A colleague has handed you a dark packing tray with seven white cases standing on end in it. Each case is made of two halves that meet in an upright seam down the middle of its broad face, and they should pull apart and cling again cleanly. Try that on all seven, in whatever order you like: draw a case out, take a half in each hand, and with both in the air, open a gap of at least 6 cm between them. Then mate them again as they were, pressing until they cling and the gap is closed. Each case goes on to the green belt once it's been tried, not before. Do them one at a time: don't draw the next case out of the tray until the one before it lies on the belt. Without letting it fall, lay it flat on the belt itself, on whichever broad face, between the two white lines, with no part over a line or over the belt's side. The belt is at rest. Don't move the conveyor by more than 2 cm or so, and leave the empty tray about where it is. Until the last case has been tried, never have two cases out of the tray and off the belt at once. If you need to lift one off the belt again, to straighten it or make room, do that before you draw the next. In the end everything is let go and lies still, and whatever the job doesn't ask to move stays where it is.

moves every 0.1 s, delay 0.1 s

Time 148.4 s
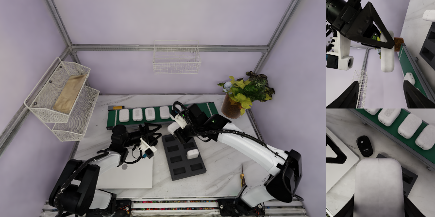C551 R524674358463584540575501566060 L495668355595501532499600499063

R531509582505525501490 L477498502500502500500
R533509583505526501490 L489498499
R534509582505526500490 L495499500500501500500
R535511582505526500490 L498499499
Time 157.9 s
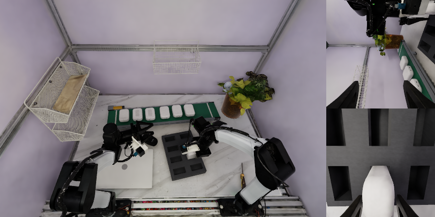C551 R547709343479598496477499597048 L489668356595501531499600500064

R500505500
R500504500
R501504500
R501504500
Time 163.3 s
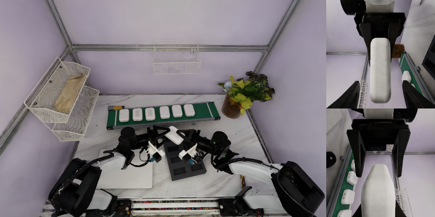C551 R519667350409502542499400502027 L510668348596501527499600500059

L506501498500498500489
L502500500500499500493
L499500501500499500462
L499500501500499500465
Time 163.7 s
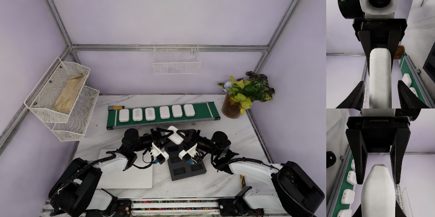C551 R519667350410502543499400502027 L513668347596501528499600500030

L499500500500499500482
L499501500500500500485
R504500504500501500490 L499501500500500500485
R509500509500503500490 L499501500500500500485
R520500520500508500490
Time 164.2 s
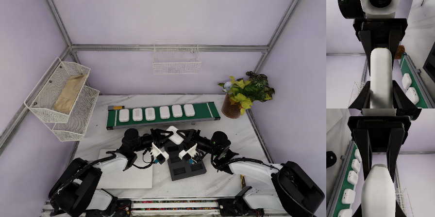C551 R519667350409502542499400502027 L513668347596501528499600500027

R531500530500512500490
R542500539500517500490
R550500546500522500490
R534500529500515500490
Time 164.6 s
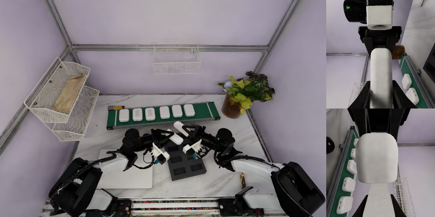C551 R528667359415502553499400502027 L513668347596501528499600500027

R522500516500509500490
R511500507500504500490
R506500503
R503501501
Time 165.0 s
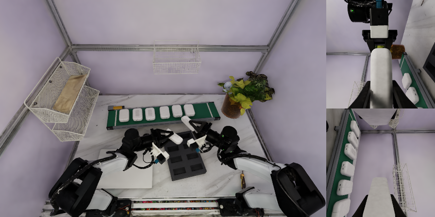C551 R535667365421502561499400502027 L513668347596501528499600500027

R502501500
hold
R502501500
hold
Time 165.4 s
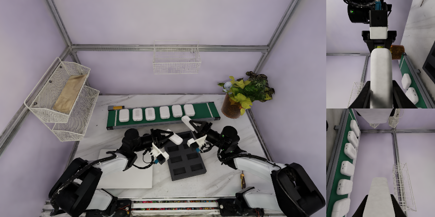C551 R535667365421502561499400502027 L513668347596501528499600500027

hold
hold
R500502500
R500502500
R500502500
hold
R500502499
R499502499
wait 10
R495502496500498500490
R489502492500496500490
R479501484500492500490
R470500477500489500490
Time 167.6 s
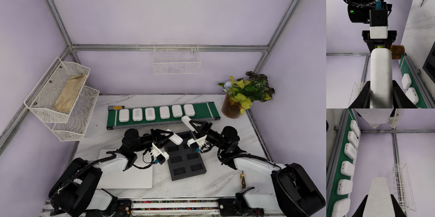C551 R535667364420502560499400502027 L513668347596501528499600500027

R469500474500488500490
R471500475500489500490
R477500480500491500490
R481500483500493500490
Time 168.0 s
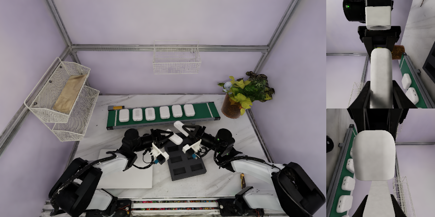C551 R525667356414502550499400502027 L513668347596501528499600500027

R486500487500494500490
R488500488500495500490
R485500483500492500490 L500500502500498500490
R480500477500489500490 L499500505500497500490
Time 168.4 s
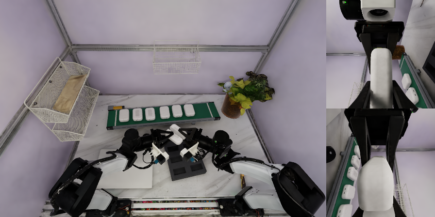C551 R521667352411502545499400502027 L513668347596501528499600500027

R478500472500487500490 L498500506500496500490
R475500466500484500490 L498501507499495500490
R473500462500482500490 L498501508499495500490
R474499461500481500490 L499500508499495500490
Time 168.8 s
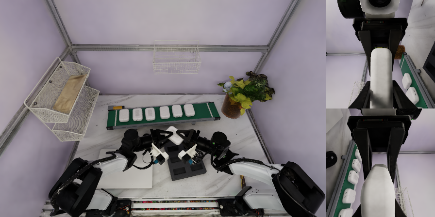C551 R518667350410503544498400503027 L512668347596501528499600500027

R475498462501481501490 L500499509500495500490
R476498463501481501490 L500499509500494500490
R477497463501480501490 L500499510500494501490
R477497463501480501490 L500499510500494501490
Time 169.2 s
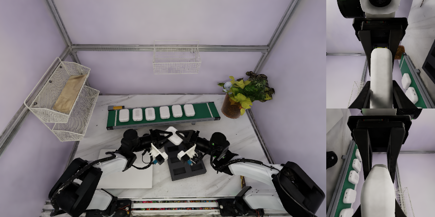C551 R518667350410503544498400503027 L512669347596501528500600500027

R477497463501480501490 L500498511500493501490
R477497463501480501490 L500499511500493501490
R477497463501480501490 L500498511500494500490
R477497463501480501490 L500498511500494500490
R489497482501489501490 L502499506500497500490
R502497500501497501490 L503499502500500500490
R504497503501498501540 L503498502
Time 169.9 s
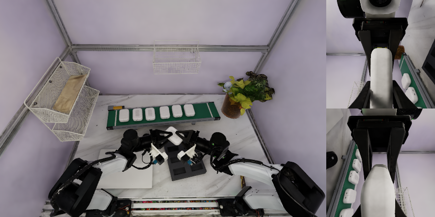C551 R518667350410503544498400503027 L512669347596501528499600500027

R507497506501499501540 L503498502
R504497504501499501540 L503498502
R500498501501499500528 L503498502
R501507502492505498521 L503498502
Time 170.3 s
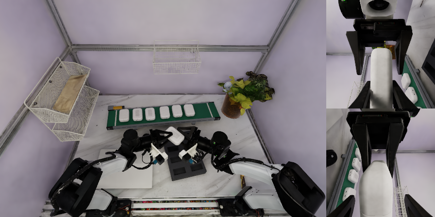C551 R519667351410503544498400503079 L512669347596501528499600499027

R504515507484511497508 L503497501
R506515506472520498500 L503496501
R506511504464526500500 L502496501
R506505502455532503500 L501497501
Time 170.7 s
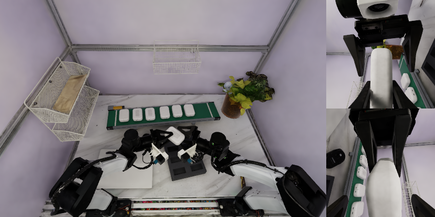C551 R520671350416514553498403523092 L512668347596501528499600499027

R509504503449537504500
R510510501443538503500
R512518496439538502500
R512522491436537502500
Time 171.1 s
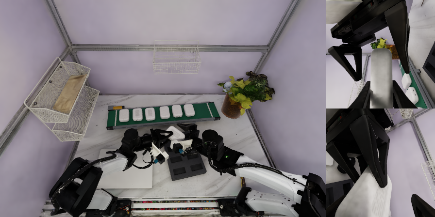C551 R518665349432537563518424563092 L512668347596501528499600499027

R511527486433537501500
R512526484436535500500
R513523481440534500500
R511518483452528501500
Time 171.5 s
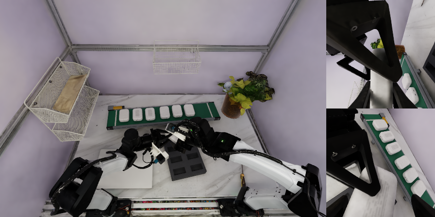C551 R517667348449569551545471584092 L512668347596501528499600500027

R507512486462523502500
R506507492474517502500
R502502497484512503500
R501501498490507502500
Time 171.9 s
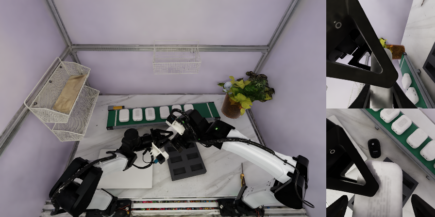C551 R518668345456580539562496578092 L512668347596501528499600500027

R500501498494503501500
R500500500496501500500
hold
hold
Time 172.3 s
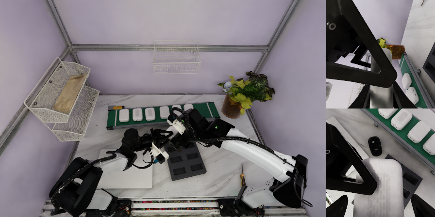C551 R518668345456582538564499576092 L512668347596501528499600500027

R499499500
R499499500
hold
hold
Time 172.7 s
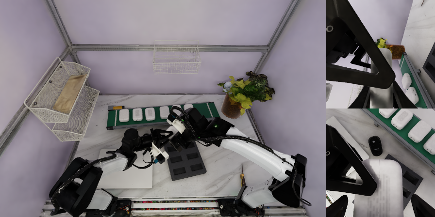C551 R518668345456582537564500577092 L512668347596501528499600500027

hold
hold
hold
hold
R499499501501500501460
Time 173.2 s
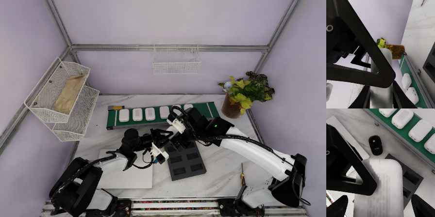C551 R518668345456582536564501577092 L512668347596501528499600500027

R499499500501500500460
R500500500501500500471
R500500501500500500486
R500500501500500500486
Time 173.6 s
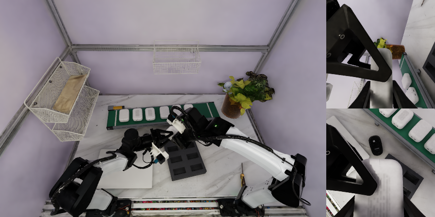C551 R518668345456582536564501577060 L512668347596501528499600499027

R500499500501500500486
R500499500 L500500500500499501538
R500500501 L500500500500500500538
R502500505501501501490 L493500499500502500526
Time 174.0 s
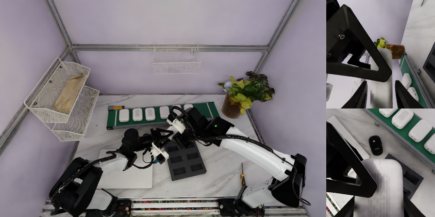C551 R518668345456582536564501577060 L513668347596501528499600500063

R504501509501502501490 L487500499500504500500
R512503522501506501490 L469500505500504500500
R518505532501509502490 L453500511
R528510547501512502490 L448500513500501500500
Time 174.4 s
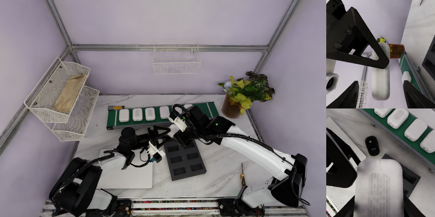C551 R521668349458582538568501573060 L507668350596501528499600500063

R534513556501514501490 L452500509500501500500
R539517562501516501490 L467499503500502500500
R541518564501516500490 L477499501499501500500
R540515566502516501490 L489499498
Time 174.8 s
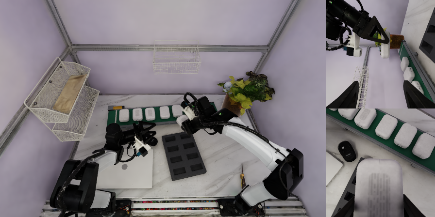C551 R534674367467583545581501558060 L491668356595500532499600500063

R540510568503516501490 L494499499
R540506570505516502490 L497499498
R540505570505517501490 L497499499
R541508570505517501490 L497499500
